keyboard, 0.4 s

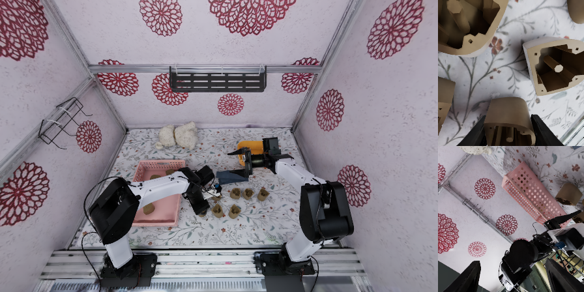R 56 604 407, -96 25 8, 12 70 -70, 71. L -80 765 262, 16 98 -15, 48 -21 -85, 43. Camera 799, 0 77 64, 100 0 0

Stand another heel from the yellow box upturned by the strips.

L> x13
